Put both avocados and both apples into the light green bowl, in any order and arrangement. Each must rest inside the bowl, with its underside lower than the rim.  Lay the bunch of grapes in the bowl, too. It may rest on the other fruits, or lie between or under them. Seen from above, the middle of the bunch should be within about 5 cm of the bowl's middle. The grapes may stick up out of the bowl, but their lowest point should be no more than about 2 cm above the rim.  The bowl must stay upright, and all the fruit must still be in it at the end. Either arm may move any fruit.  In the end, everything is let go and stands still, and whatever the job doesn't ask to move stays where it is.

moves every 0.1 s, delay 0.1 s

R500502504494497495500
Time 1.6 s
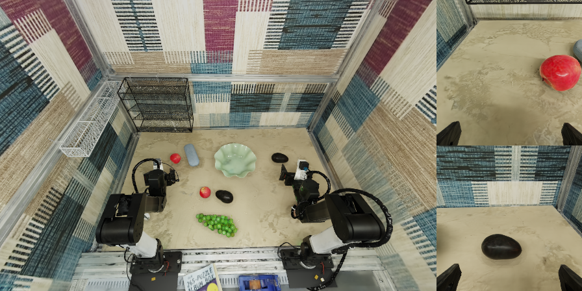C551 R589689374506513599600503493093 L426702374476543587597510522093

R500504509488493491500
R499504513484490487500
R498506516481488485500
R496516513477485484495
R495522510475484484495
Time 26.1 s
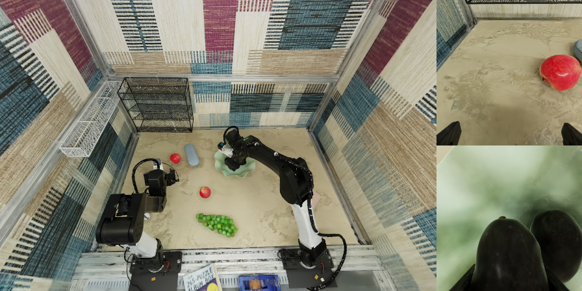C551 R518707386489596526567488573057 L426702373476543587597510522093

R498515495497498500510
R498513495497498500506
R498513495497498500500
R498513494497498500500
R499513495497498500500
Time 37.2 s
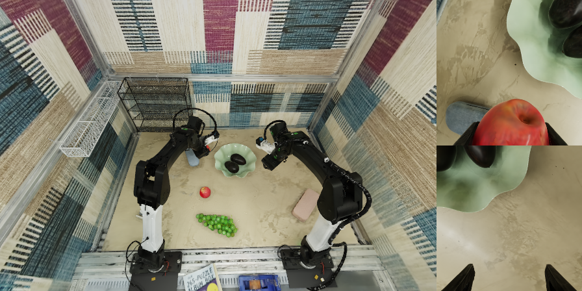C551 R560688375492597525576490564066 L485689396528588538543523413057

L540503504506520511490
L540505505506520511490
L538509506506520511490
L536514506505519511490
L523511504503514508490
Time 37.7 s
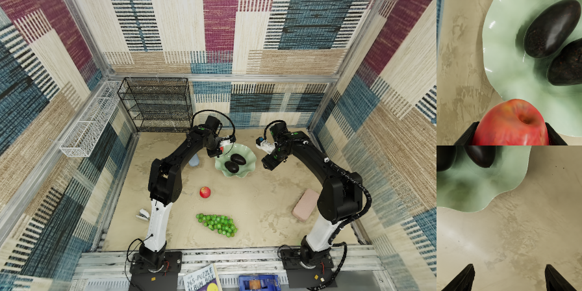C551 R560688375492597525576490564066 L502691397528588538517534408057

L517515504503513508490
L513517504503512507490
L515517506504512507490
L512513506504510505490
L511511506504507503490
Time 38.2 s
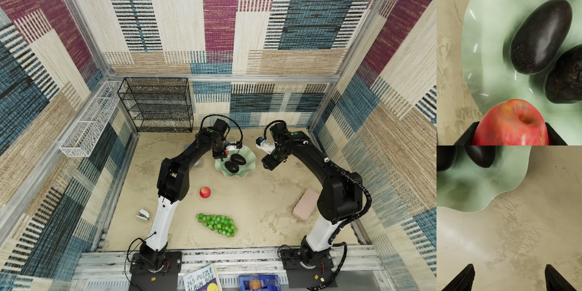C551 R560688375492597525576490564066 L507699398525590535501536407057

L509508507504505501490
L507510508503503500490
L506514506
L505518504
L504519503
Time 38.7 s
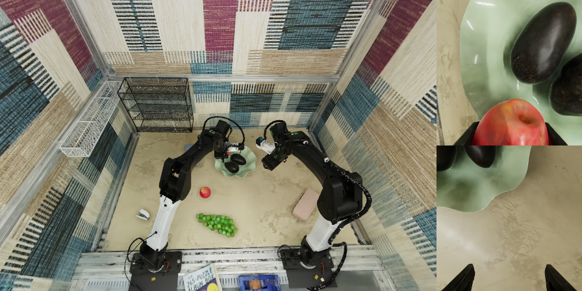C551 R560688375492597525576490564066 L509700400527589538498540408057

L504518502
L504517502
L504514502500502501514
L503512501500502501510
L503510500500502501506
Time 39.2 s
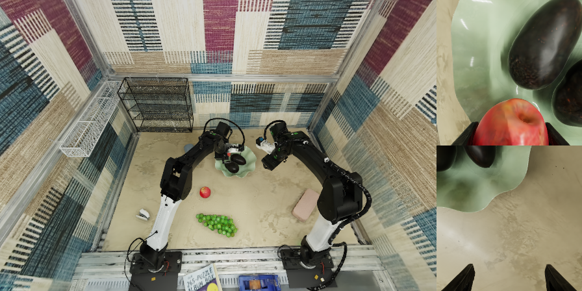C551 R560688375492597525576490564066 L509703400527588538498540408068

L503510500
L503509500
L503508500
L502508499
L502505500
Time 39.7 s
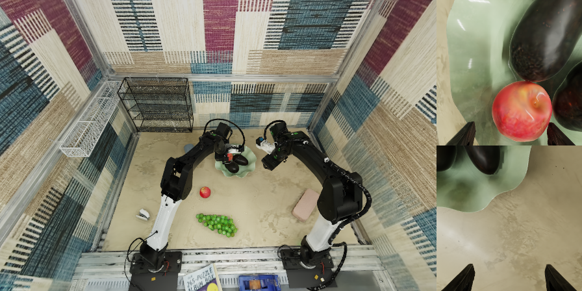C551 R560688375492597525576490564066 L510704400527589538497540408066

L501502500
hold
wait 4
L497485498
L495471495
L486461493500498500500
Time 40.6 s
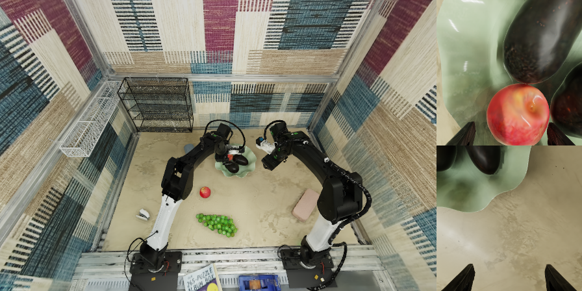C551 R560688375492597525576490564066 L510705400526589536496539408066

L479451492
R487501495 L469448491501496499500
R474502489500501501500 L462446492502495499500
R463504484 L453454493502494499500
R457503482500501503500 L449467491501494500500
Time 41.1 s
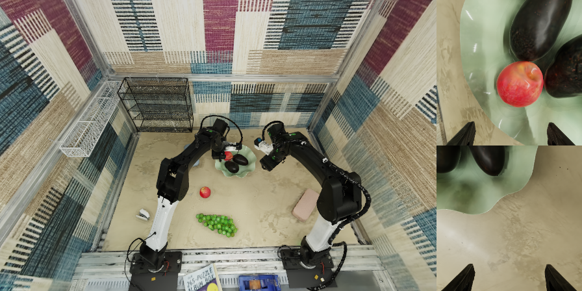C551 R555690373492597523576490564066 L502693398525589538499540408066

R458500483500503503507 L449478489499495500500
R460498485501505503507 L452482490500496499500
R461499485501505503508 L455481492501497498500
R460500485501505502500 L456480493502497498500
R460502485500505502505 L457478495503497497500
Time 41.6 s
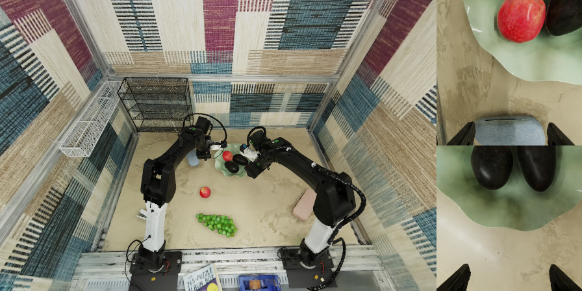C551 R538691365489597523576493565077 L482692395519591537505536407066

R460503486500505502500 L458480495504497497500
R460501487501505502505 L458482495504497497500
R459497489502505503500 L458482495504498497500
R456493491503505504500 L458482496504498497500
R455493491503505504500 L458482495503498497500
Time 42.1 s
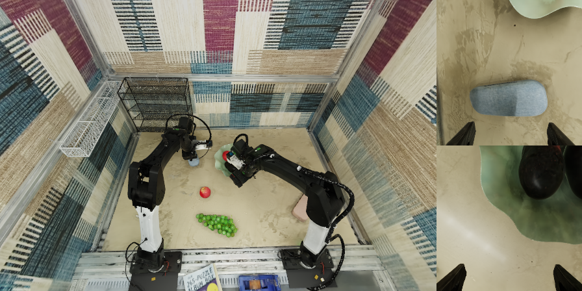C551 R522695357490597520577495563083 L465691394517591538511537408066

R456494490502505504500 L459483494503498497500
R457495489502504504500 L459484493503498497500
R458495488501504503500 L474485493503499498500
R458495487501504503500 L488484495503501498500
R457495486501505503500 L500484496503502497500
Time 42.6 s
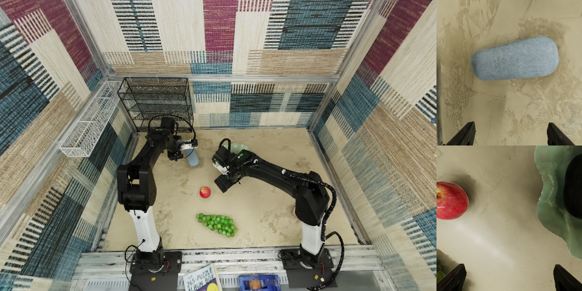C551 R505696352487597521578497562083 L449690394515591539516537409066

R459496485501505502500 L503485495503502497500
R473495490501504502500 L503485496503501497500
R477496492501504501500 L502485496503501497500
R480497494501504501500 L502486496502501498500
R476497495501503501500 L501492497
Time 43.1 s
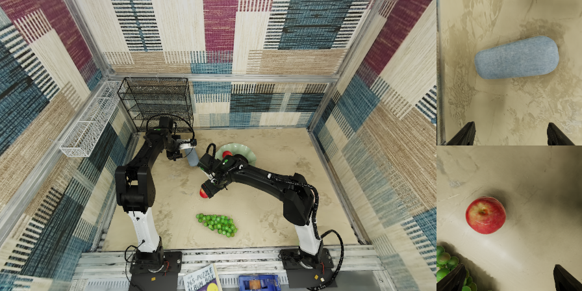C551 R493697347487597521580498559083 L450687394518589542515539409066

R481497494 L501499497
R486500495 L500503498
R490501498 L500503498
R490502501501502502500 L499503498
R489502501 L499503499
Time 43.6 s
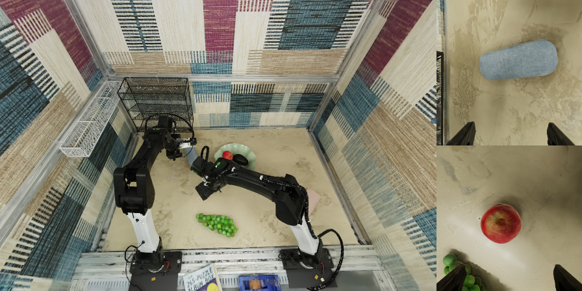C551 R488700345488597519581499559083 L451686393519589542515540409066

R488500501502501503500 L500502499
R487500500502500502500
R487502500
R488501500
R489497501502500503500
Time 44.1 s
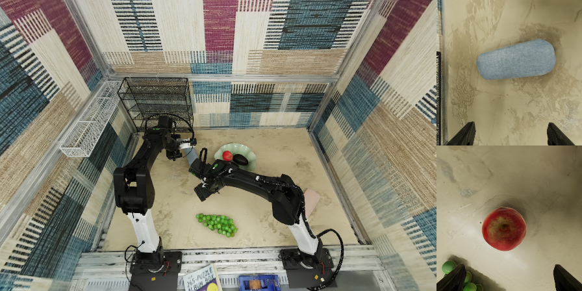C551 R486704345488598519581499558083 L451686393519589541515539409066

R491493502503500503500
R491491502503500503500
R492492501502500503500
R493492501502500502500
R494493501502500502500
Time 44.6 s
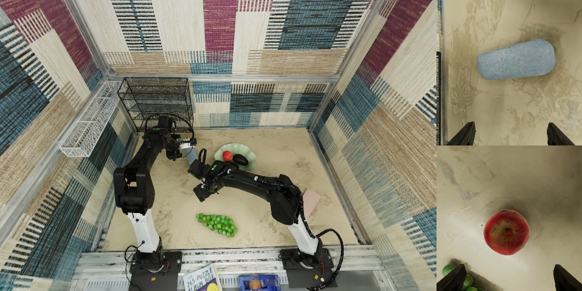C551 R485703345487597520581499558083 L451686393519589541515539409066

R495494501
R498498500
hold
hold
hold
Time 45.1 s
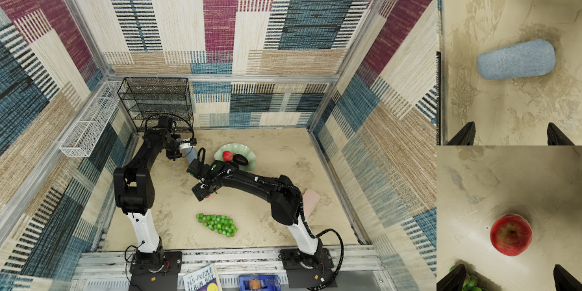C551 R484702346485597521581500558083 L451686393519589541515539409066

hold
R498514504
R495529508
R495528508
R496537510
R497541511
R499534510
R502527507
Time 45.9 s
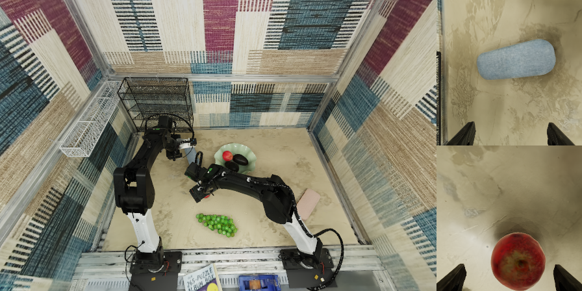C551 R479713348485596522581500558083 L451686393519589541515539409066

R504519506
R504511505
R505510503
R507511502
R508511501
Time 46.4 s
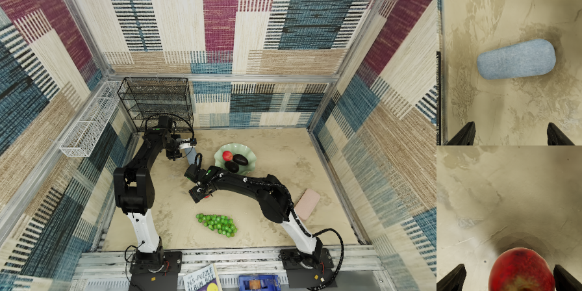C551 R478715349484596522582500558083 L450686393518589541515539409066

R508511501
R507510501
R504506500499500499462
R502502499499500500462
R500500498500500500481
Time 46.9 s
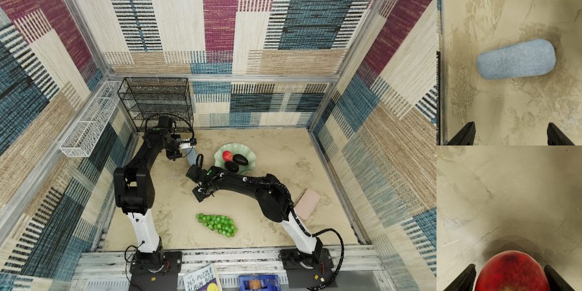C551 R480718350486597522582499558056 L450686393518589541515539409066

R500500498500500500489
R500500499500500500489
R501500499500500500489
R501487500
R502475500
R505463503501502502490
R505452507502503504490
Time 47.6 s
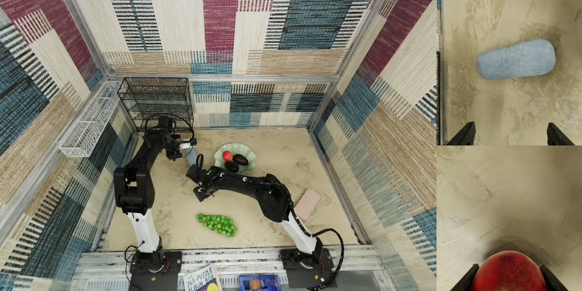C551 R482717349488597520581498558056 L450686393518589541515539409066

R508445514504505507490
R509437519506507510490
R512437523507508512490
R515442524506508512490
R511459516504506508490
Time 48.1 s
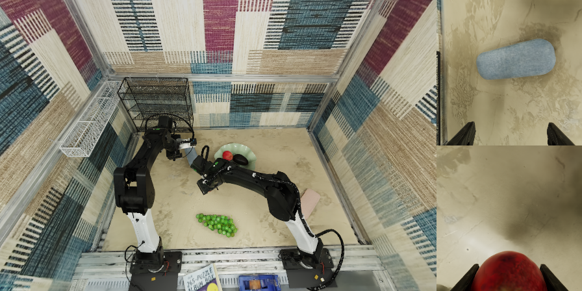C551 R487703356483595525585501552056 L450686393518589541515539409066

R505474508503504506490
R499483501502502504490
R497484497501501504490
R495481498502501504490
R495481498502501504490
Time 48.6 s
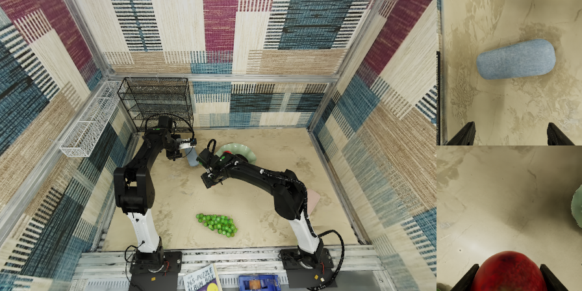C551 R490702359483595526587502549056 L450686393518589541515539409066

R495482499502501504490
R496483499502500504490
R497487500
R498493500
R498498501
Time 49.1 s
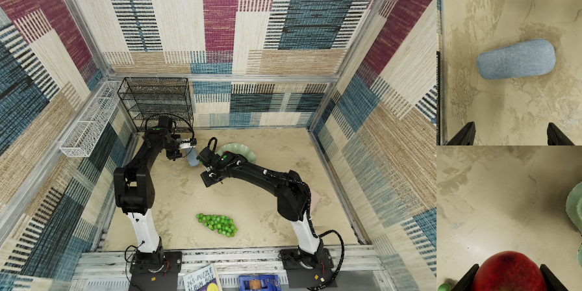C551 R489697358479594528587504549056 L450686393518589541515539409066

R498501501
hold
R499502500
R500503500
R500503500
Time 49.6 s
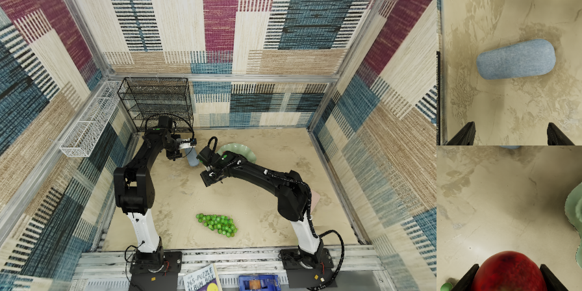C551 R488696358479594528587505549056 L450686393518589541515539409066

R500503500
R500503500
R500503500
R500503500
R500503500
R500503500
R500503500
R500503500
R500503500
R506492503499499497490
R512482506497498496490
R524483512496497495490
R536491516495496493490
R548504519494496491490
R549505519494495491490
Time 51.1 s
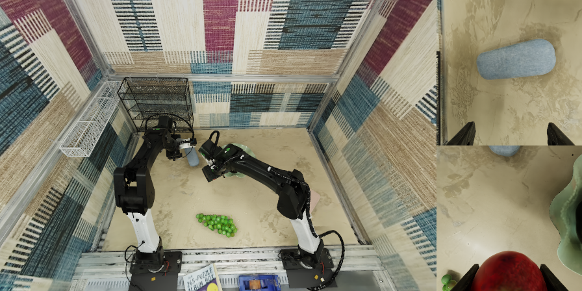C551 R495691363482595525586503551056 L450686393518589541515539409066

R545503516495494492490
R543502514495493493490
R543502514495492493490
R543501514494492493490
R544502515494493494490
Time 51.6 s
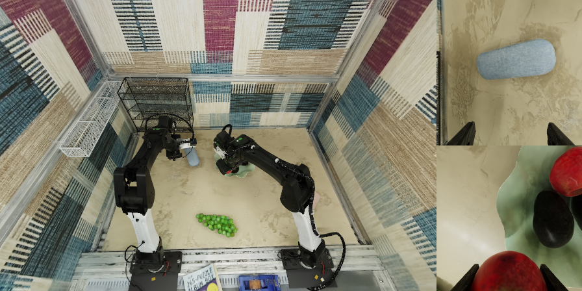C551 R511693371488597519584499555056 L450686393518589541515539409066

R543502516494493494490
R542509515494493494490
R541514514493492493490
R529513507494494494490
R524516505494494495490
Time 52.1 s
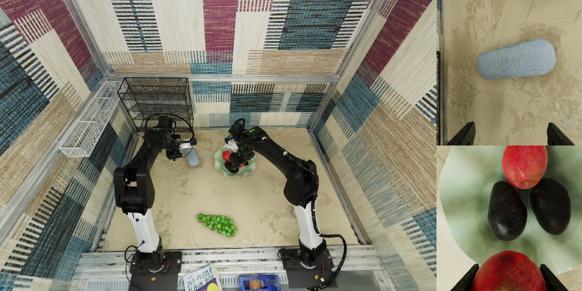C551 R526694380493599515581497558056 L450686393518589541515539409066

R521517505494494496490
R520518505494495496490
R517516503495496497490
R514516502496498497490
R510515499497498498490
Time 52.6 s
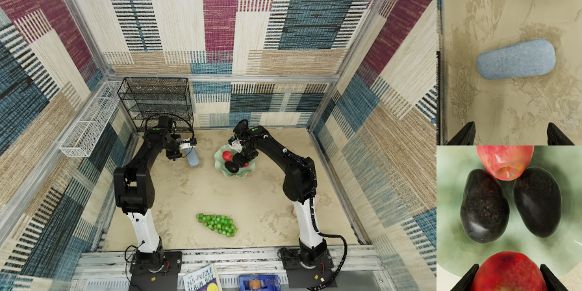C551 R531699382495599512578496562056 L450686393518589541515539409066

R508517498497499498490
R508520497496499498490
R508519498496499498490
R508519498496499498490
R508521497496499498490
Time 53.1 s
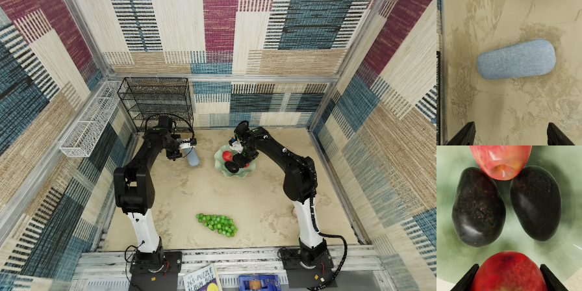C551 R530701383495599512578496563056 L450686393518589541515539409066

R509521496496500498490
R509517496496500498514
R509514496496500498510
R509511497496500498507
R509511496496500498500
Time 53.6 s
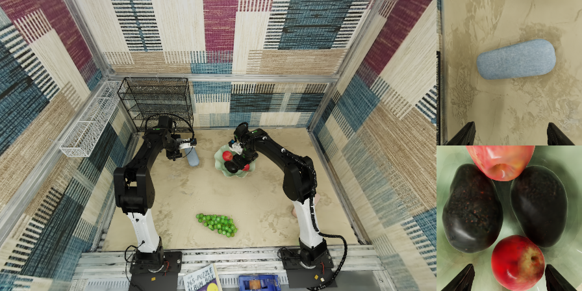C551 R530704383495599512577496563066 L450686393518589541515539409066

R509511495496500498500
R509511495496500498500
R508510495496500498500
R505507497497500499500
R502504497
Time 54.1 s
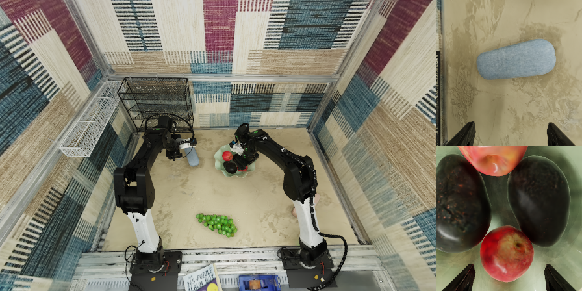C551 R532706383496599511578496563066 L450686393518589541515539409066

R501502496
R501500497
R501500498
R500499499
hold
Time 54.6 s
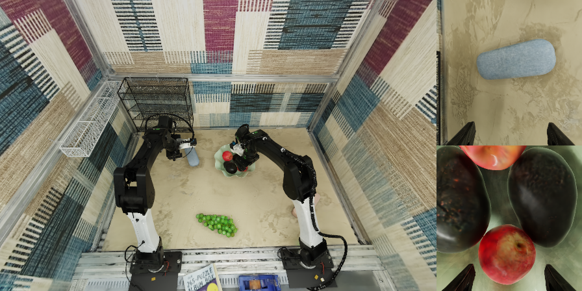C551 R533707382496600509577497563066 L450686393518589541515539409066

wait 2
R499485497
R499471494
R495464484501498502500
R490460478503496504500
R485465466504493506500
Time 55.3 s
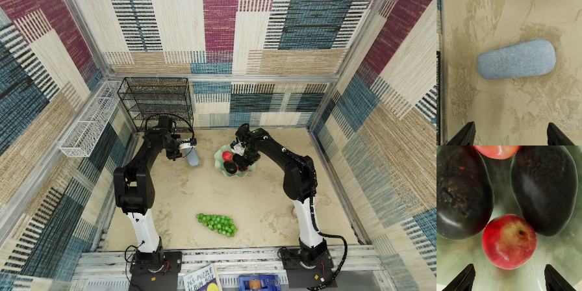C551 R533703379497600506577498564066 L450686393518589541515539409066

R481470458505491507500
R479478458505491507507
R477483463506491508507
R477487467507492509514
R477489467507492509510
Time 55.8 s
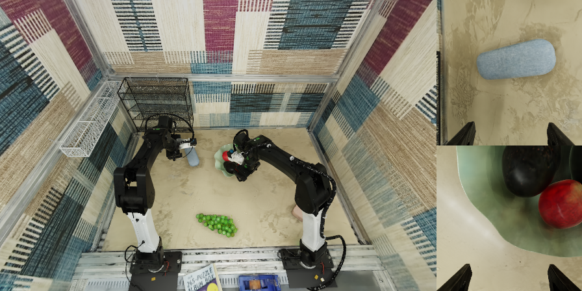C551 R528698360492600505569501573077 L450686393518589541515539409066

R476488467508493510515
R475487467509493510510
R475488467508493511505
R475488467508494511500
R475489468508494511500
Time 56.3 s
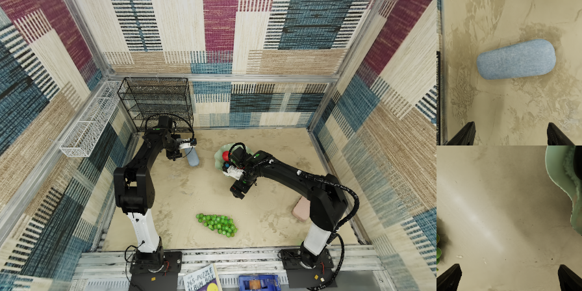C551 R523698343486599507559502581092 L450686393518589541515539409066

R474490467508494511500
R474489467507494511500
R475489467507495511500
R475489468507495511500
R476490467507496510500
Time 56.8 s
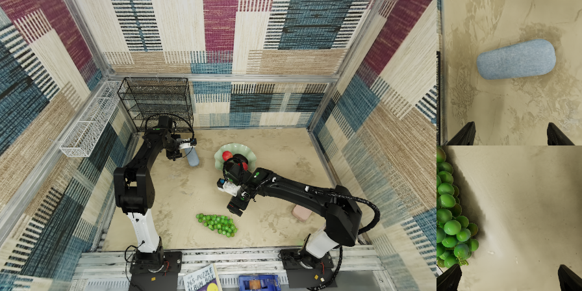C551 R516699326478597509548503587092 L450686393518589541515539409066

R477490470508496510500
R479490476507498510500
R482489482507499509500
R485489492506501508500
R486489494506501508500
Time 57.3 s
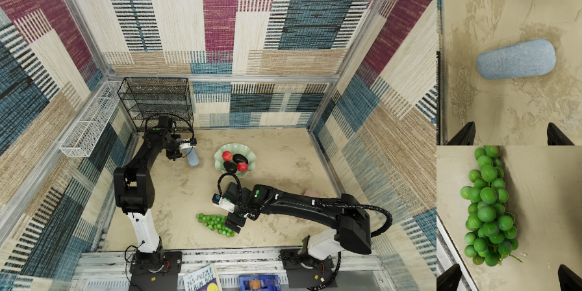C551 R511699313472596510541503591092 L450686393518589541515539409066

R487490494505501508500
R488489493505500507500
R487488494505500507500
R488488496505501507500
R489489496505501507500
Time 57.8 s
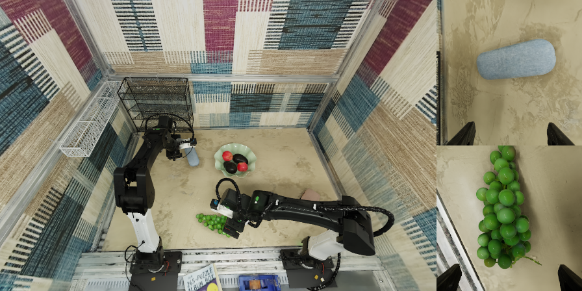C551 R509699310470595511539502592092 L450686393518589541515539409066

R489490495505501507500
R489489495505501507500
R490489498504501507500
R491488502504502507500
R491488504504502507500
